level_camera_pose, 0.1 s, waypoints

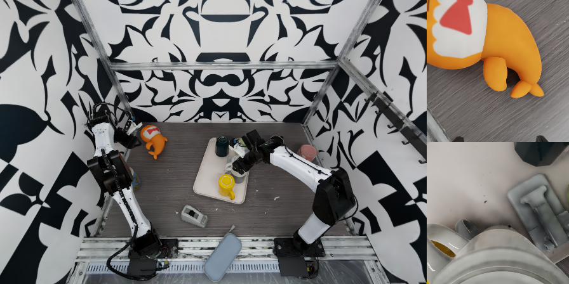R 135 745 465, -32 90 30, 68 0 73, 83. L -400 737 592, 30 86 41, 81 0 -59, 54. Camera 885, 1 78 63, 100 -1 0
R534686366468590530568500573083 L400684398530586541581500441054

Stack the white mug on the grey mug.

R534686366469590529568500573094 L400684398530586541581500441053
